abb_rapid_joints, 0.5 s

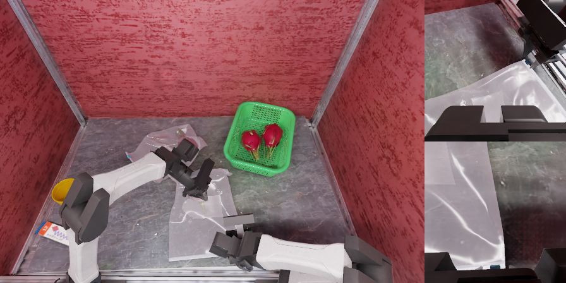R joints 68 67 31 -46 30 60, 109 -174 16, 51 -8 -86, 7 -99 14, 40. L joints -39 114 90 -45 46 61, 275 -42 92, -27 -71 -65, -94 34 1, 0. Camera -119 -61 886, 64 -1 -77, 0 -100 1
T_ROB_R: MoveAbsJ [68.3,67.4,31.4,-46.5,30.2,59.7], vmax, fine, tool0;
T_ROB_R: g_MoveTo 39.8;
T_ROB_L: MoveAbsJ [-39.0,114.1,89.8,-45.3,45.8,61.5], vmax, fine, tool0;
T_ROB_L: g_MoveTo 0.0;

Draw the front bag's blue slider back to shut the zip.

T_ROB_R: MoveAbsJ [67.8,68.0,32.4,-47.1,29.7,59.8], vmax, fine, tool0;
T_ROB_R: g_MoveTo 0.0;
